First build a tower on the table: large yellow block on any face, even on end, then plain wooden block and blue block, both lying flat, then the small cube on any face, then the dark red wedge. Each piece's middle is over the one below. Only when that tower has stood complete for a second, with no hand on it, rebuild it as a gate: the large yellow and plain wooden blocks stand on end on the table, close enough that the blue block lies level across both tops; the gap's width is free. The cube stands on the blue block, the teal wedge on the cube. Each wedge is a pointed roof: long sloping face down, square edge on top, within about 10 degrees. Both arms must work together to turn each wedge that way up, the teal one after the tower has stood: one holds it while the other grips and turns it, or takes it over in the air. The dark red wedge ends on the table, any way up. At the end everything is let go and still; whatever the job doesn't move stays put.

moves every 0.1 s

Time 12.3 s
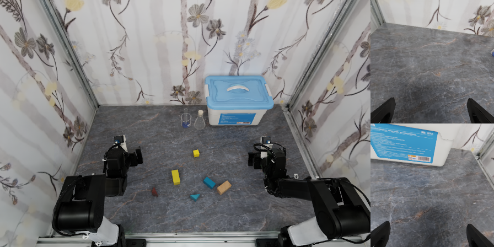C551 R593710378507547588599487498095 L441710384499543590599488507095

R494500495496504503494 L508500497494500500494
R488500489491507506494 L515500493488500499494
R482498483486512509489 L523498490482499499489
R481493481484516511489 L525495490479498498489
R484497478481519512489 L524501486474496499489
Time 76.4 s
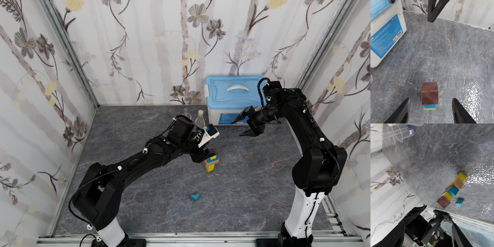C551 R554672378430571509555562444058 L534686364576559528535498407055

L513532508500494501500
L505524507500494500500
L501516507501495500500
L499510506501495500500
L498509504500496500500
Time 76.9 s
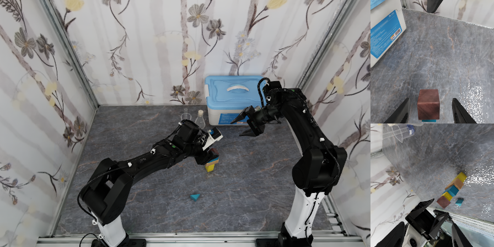C551 R554672378430571509555562444058 L537691365576558530537499407055

L497510503499496501494
L497511502498497501494
L497512501498497501489
L496512501498497501489
L497510501499497501489
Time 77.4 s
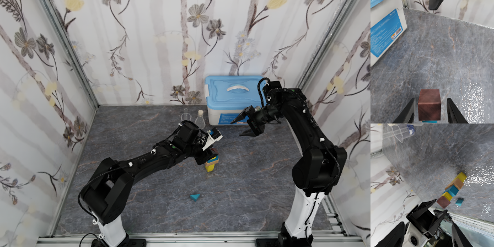C551 R554672378430571509555562444058 L536693365575558530539498408040

L498507501499498501489
L499502501500499500489
L500500501500499500489
L500500500500500500489
L500500500500500500489
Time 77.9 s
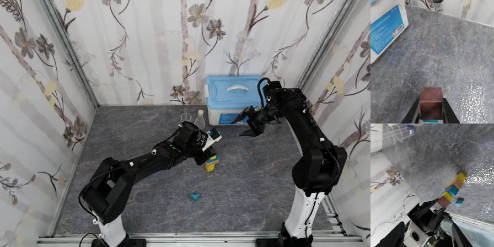C551 R554672378430571509555562444058 L536694366574559532540498409029

L500500499500500500494
L500500499500500500494
L500483499500500500494
L500467499500500500504
L492463506
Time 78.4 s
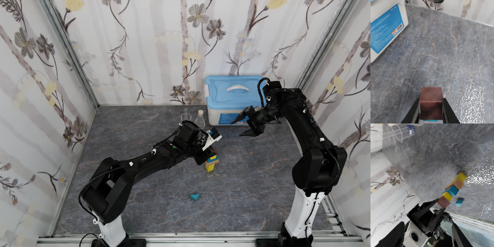C551 R554672378430571509555562444058 L536692366574560531541497409029

L485460513501498499500
L477479516501498499500
L471496520501497499500
L479499513
L485512508502500499500
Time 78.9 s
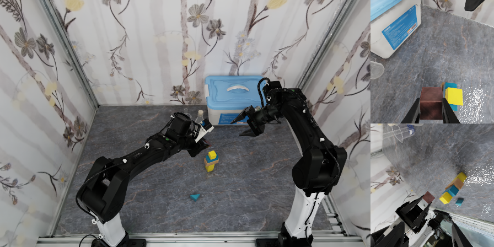C551 R554672378430571509555562444058 L528690374571561535547497412029

L490522507
L489529510503500499500
L488535514503499499500
L490535514503499498500
L491533514504499498500
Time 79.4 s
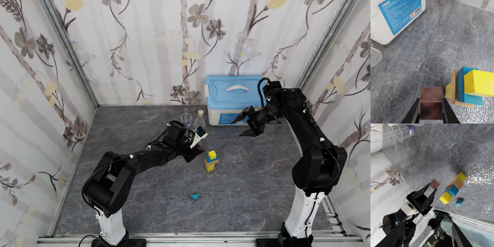C551 R554672378430571509555562444058 L523706376569562537550495413029

L492530515505499498500
L494524514505499497500
L495519513505499497500
L496515512505499498500
L497509510505499498500
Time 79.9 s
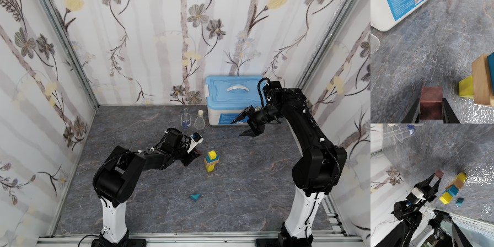C551 R554672378430571509555562444058 L521718379569561539552496415029

L499507509504499498500
L499507508503499499500
L500508508
L499508507
L499508507
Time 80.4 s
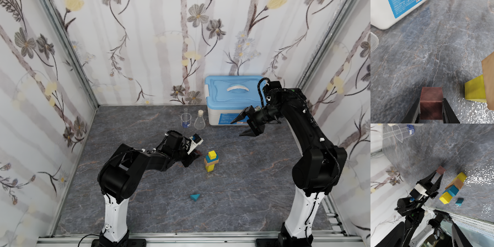C551 R554672378430571509555562444058 L521722381569560541553497415029

L500507507
L500506507
L499503506
L499499506
L499497505
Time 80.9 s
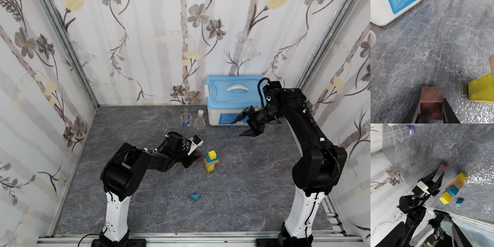C551 R554672378430571509555562444058 L521724381569560541553497415029

L499497505
L499497505
L499498504
L499498504
L499498504
L500498503
L501498502
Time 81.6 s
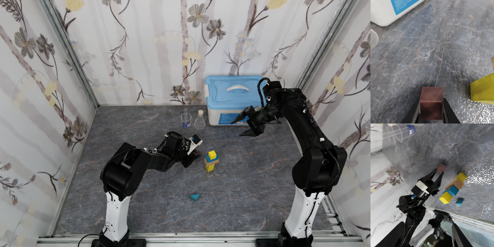C551 R554672378430571509555562444058 L521724382569559541553497415029

L501498502
L501498502
L501498501
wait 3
L500507502500499501500
L500515504499499502500
L500516504
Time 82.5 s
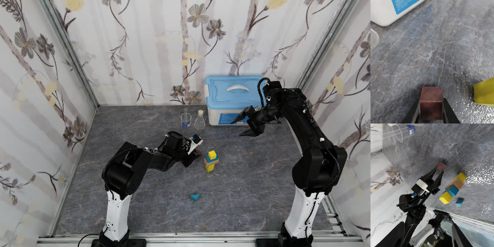C551 R554672378430571509555562444058 L521726383568560542554497416029

L499513502
L500505501
L500500501
hold
hold
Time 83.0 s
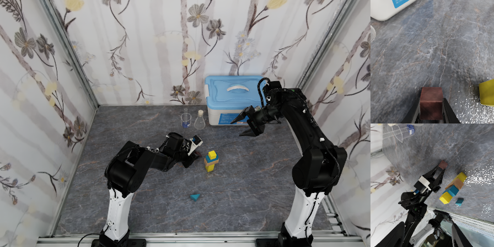C551 R554672378430571509555562444058 L521728383568561542554498416029

L499501500500500501527
L499501500500500501527
L500501500500500501517
hold
hold
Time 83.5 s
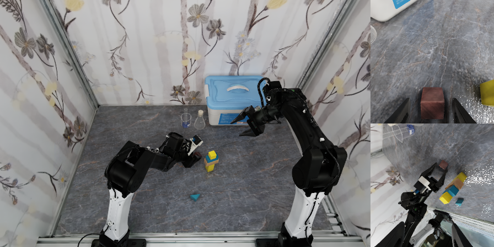C551 R554672378430571509555562444058 L521728384568561542554498416055

hold
L494486495
L488470491
L483453487497498500500
L480437485496496500500
L485441484491492501500
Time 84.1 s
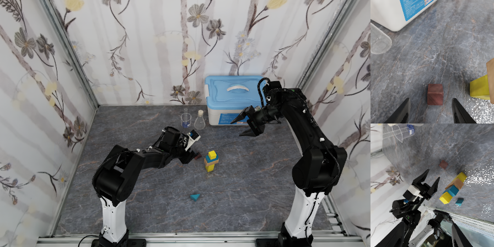C551 R554672378430571509555562444058 L517715383566561544556499417055

L490455483484487503500
L494465486479483504521
L496468485478480505521
L497466483479478506512
L496463483480476506500
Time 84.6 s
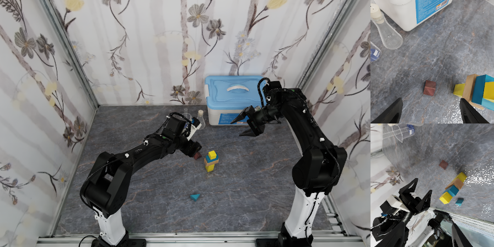C551 R554672378430571509555562444058 L517699381555572543571488430075

L495461484481475507500
L494461484482474507500
L494464483484473508500
L495472481484472509500
L498483478484471511500
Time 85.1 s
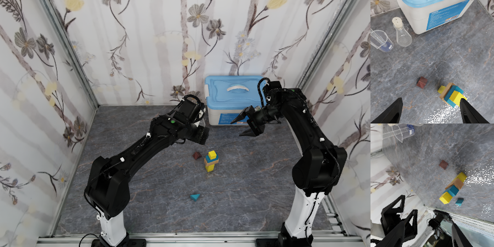C551 R554672378430571509555562444058 L521679379540579546587484453075

L499490477485470512500
L503496474487469513500
L505499472490468513500
L507506471494468513500
L506513471497468513500
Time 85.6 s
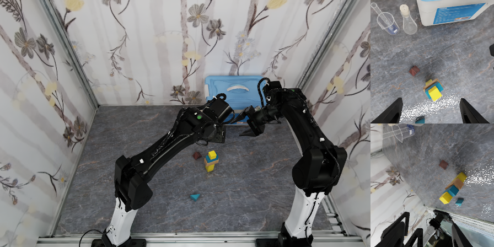C551 R554672378430571509555562444058 L532674371518586547598489482075

L503522474500467513500
L501526478504467512500
L496531484508468511500
L492530489510471510500
L489521495510477508500
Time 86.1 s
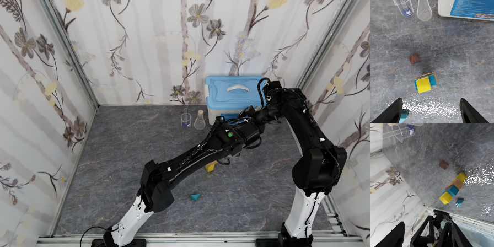C551 R554672378430571509555562444058 L538685363494585553599500511075

L489517498511481506500
L488515500511483505500
L489515500511486505500
L492515500509488505500
L494514499508491505500
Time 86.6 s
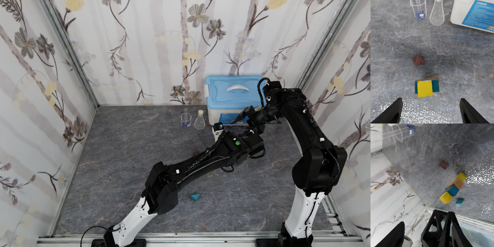C551 R554672378430571509555562444058 L538690363484579560596499527075

L493513500507492505500
L491511501507493505500
L489511502507493505500
L489513501507493506500
L490510500505495506500
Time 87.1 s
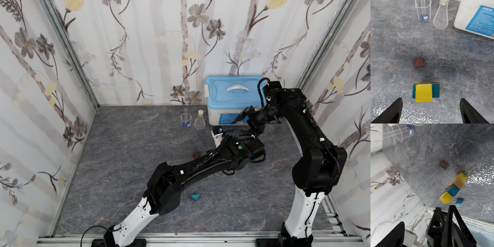C551 R554672378430571509555562444058 L537693365480575563594497533075

L492507499504496505500
L492505498503497505500
L491505497502498506500
L491505497502498506500
L491506496501498506500
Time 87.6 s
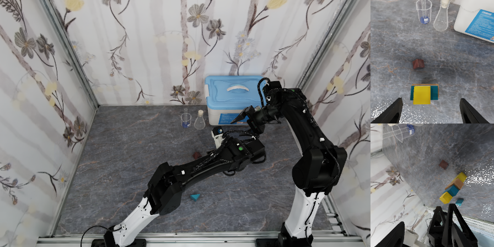C551 R554672378430571509555562444058 L537693365479573565594496535075

L492505497501498506500
L493503498500499505500
L494502499500499503500
L496499499
L498499500
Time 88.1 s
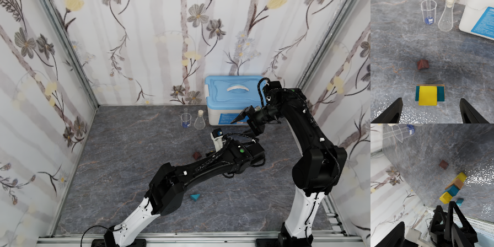C551 R554672378430571509555562444058 L535695364475572565593500536075

L500497500
L500497500
L501497500
L501497500
L501497500
L501497500
L501497500
L501497500
L499511504
L496524508
L496529509
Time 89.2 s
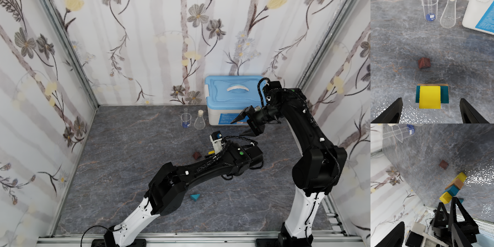C551 R554672378430571509555562444058 L534701364473572564593503536075

L498522512
L502507513502501495500
L503501511502501495500
L503496507502501496494
L502494504501501497494
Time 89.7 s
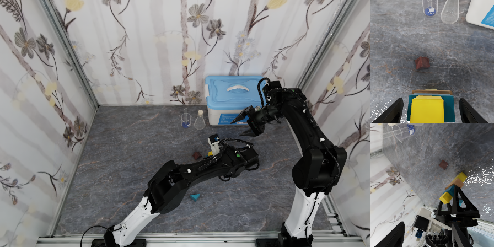C551 R554672378430571509555562444058 L534707367474572565593501536072

L501494503501501498489
L500494503500501499489
L499494502500501499489
L499494502500501499489
L499494502500501499489
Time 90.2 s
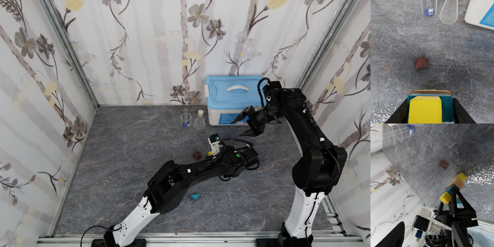C551 R554672378430571509555562444058 L534707367474572565593501536052

L499494502500500499489
L500496501500500499489
L501498500500500499494
L501499499500500499494
R495507497497503497500 L501485499500500499494
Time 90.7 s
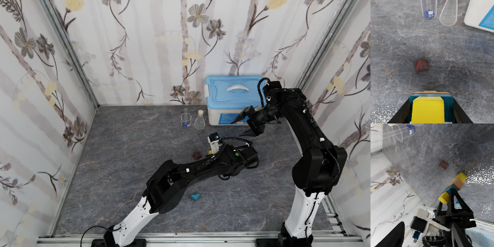C551 R554672378430571509555562444058 L534706368475572565593500536050

R491515493493506495500 L501471499500500499504
R487524489488510492500 L493467495500505499500
R483527486485512489500 L484468491500509500500
R483522487486514488500 L470481484499514501500
R486520489487515487500 L469490484499517500500
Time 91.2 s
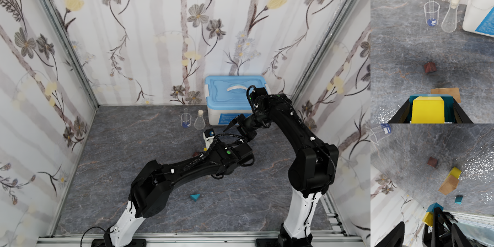C551 R547682374436577502554546430058 L525695363479572567596502528050

R492516492490514489500 L479499490500515499500
R493517492490514489500 L484501492501516498500
R492520491489514489500 L485502491501518497500
R493517491490512490500 L485504491500516498500
R492521490489512489500 L484498491501517497500
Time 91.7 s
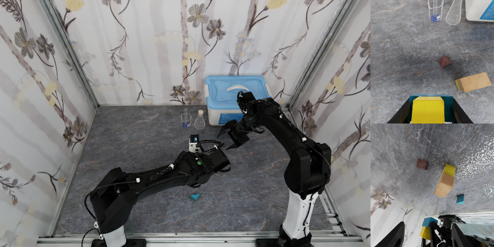C551 R542688371444583499549532419058 L511694357491572568599503510050

R492524491488513489500 L485497491502518496500
R494526491488512489500 L486501490501516498500
R494528492487511489500 L488500492500515498500
R496528493488510490500 L494500495500514497500
R498525494489510490500 L493503494500513498500
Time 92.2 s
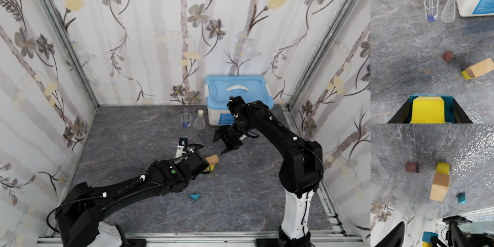C551 R537694368450587494542518411058 L501693353504572569600501493050

R499521494491508491500 L494503494500512499500
R499518494493507492500 L499502496500511498500
R501515495494505493500 L503502498500508498500
R502515496494505494500 L504503499500507498500
R503516497494505494500 L504504499500506498500
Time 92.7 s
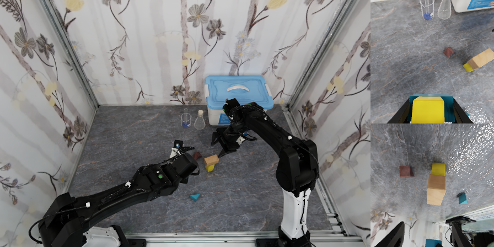C551 R536697367453588491537511408058 L497693350511572568599501483050

R503517497494505493500 L501505499500506498500
R502517496494504493500 L500504499500506498500
R502517496494504493500 L501504500500506498500
R502514497495504494500 L504503501500505498500
R503511497496503495500 L507503502500504498500
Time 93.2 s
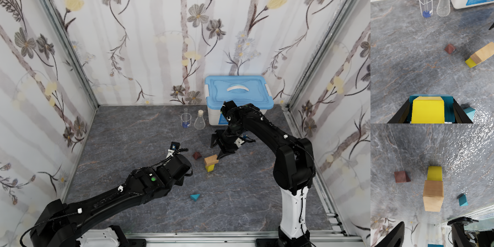C551 R535700367455589489534505406058 L494694349514572568598502479050

R504508498497502495500 L508502502500503498500
R503508498498501495500 L508502502500502497500
R503508498498501495500 L507502502500502497500
R503507498498501496500 L507502503
R503506498498501496500 L506502503
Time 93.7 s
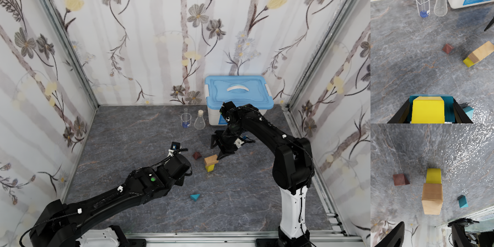C551 R535702367457590488533504406058 L495694349516572567597500477050

R503503498498501497500 L505501502
R502501498 L503503501
R501500498 L501504500
L500504500
L500503500
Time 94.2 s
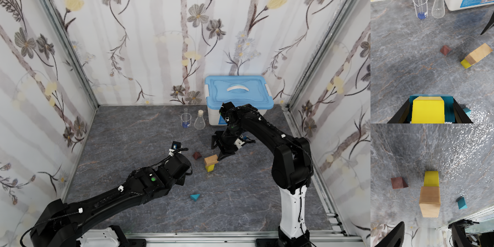C551 R536702366459590487532501405058 L497694350518572567597499476050

hold
hold
hold
hold
R496513498
R493526496
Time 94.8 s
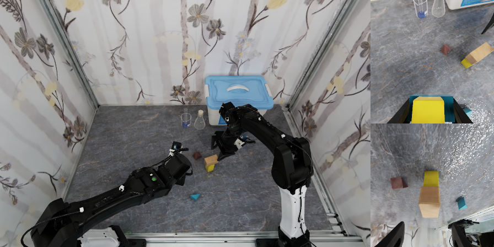C551 R536704366459590487533501405058 L497694350517572567597499476050

R493533496
R493531499
R495521504503500502500
R496514505503501502500
R498509504502500502494
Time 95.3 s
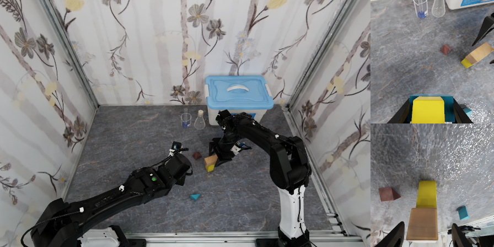C551 R534712364460590486533500406057 L497694350517572567597499476050

R498506503502500501494
R499505502501500501489
R500505501501500500489
R500505500500500500489
R500505499500500500489
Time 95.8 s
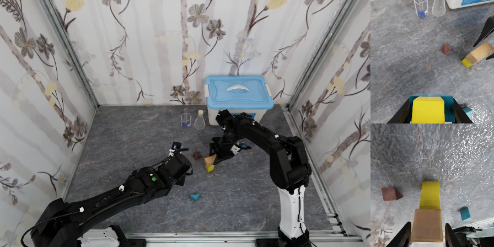C551 R534713365459590488533502406039 L496695350517572567597499476050

R500504499500500500489
R500503499500500500489
R499501500500500501489
R499500500500500500489
R500500500500500500494
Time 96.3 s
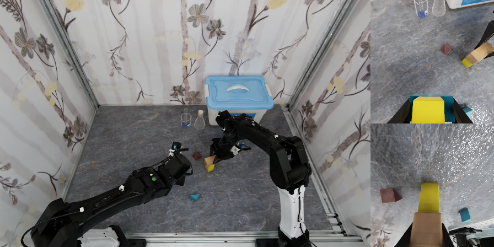C551 R534713365459590487533502406028 L496695350517572567597499476050

R500500500500500500494
R500484500501500500494
R500468500502499499504
R500464499508494497500
R501464499514490495500
